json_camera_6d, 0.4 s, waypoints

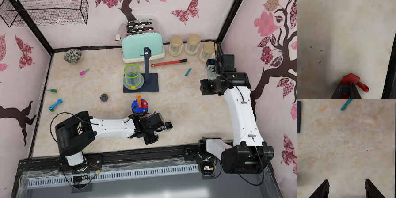R 274 -51 808, -3 3 100, 99 -10 3, 53. L 31 188 907, 35 33 88, 24 87 -43, 11. Camera 915, -1 -45 -89
{"right": {"position": [0.274, -0.051, 0.808], "rotation": [-0.097, -0.995, 0.029, 0.995, -0.096, 0.030], "gripper": 0.053}, "left": {"position": [0.031, 0.188, 0.907], "rotation": [0.905, -0.361, -0.224, 0.242, 0.872, -0.426], "gripper": 0.011}}

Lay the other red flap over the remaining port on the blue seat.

{"right": {"position": [0.274, -0.052, 0.808], "rotation": [-0.097, -0.995, 0.029, 0.995, -0.096, 0.030], "gripper": 0.053}, "left": {"position": [-0.073, 0.148, 0.817], "rotation": [0.740, -0.673, -0.017, 0.631, 0.703, -0.327], "gripper": 0.000}}
